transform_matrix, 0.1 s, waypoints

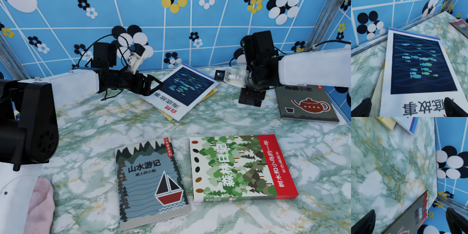R 531 -266 85, 66 -22 -72, 67 -25 70, 93. L 604 57 63, 44 -74 -50, -74 -62 27, 93. Camera 21 3 542, 65 -2 -76, -7 -100 -3
right matrix: 0.335 0.673 0.660 0.531 0.942 -0.252 -0.221 -0.266 0.017 0.696 -0.718 0.085; gripper: 0.093
left matrix: 0.515 -0.736 0.439 0.604 -0.251 -0.619 -0.744 0.057 0.820 0.273 -0.503 0.063; gripper: 0.093

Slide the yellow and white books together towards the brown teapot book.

right matrix: 0.413 0.562 0.717 0.552 0.909 -0.306 -0.284 -0.262 0.060 0.769 -0.637 0.101
left matrix: 0.501 -0.755 0.423 0.610 -0.253 -0.595 -0.763 0.065 0.828 0.275 -0.489 0.066
